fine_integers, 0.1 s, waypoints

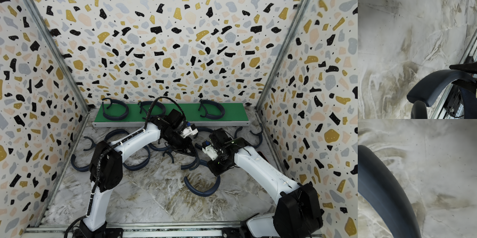R 236 -190 122, 14 13 -98, 52 -85 -3, 12. L 298 -92 158, -24 -71 -66, -46 -52 72, 9. Camera -144 -25 876, 68 0 -74, -1 -100 0
23622,-18954,12172,-29343,-8236,-2633,1245,29843,-9209,15767,21922,-6693,-229,890

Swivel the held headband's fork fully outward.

23423,-18252,12232,-28858,-9107,-2549,0,29817,-8284,14285,22119,-5319,-1968,4780
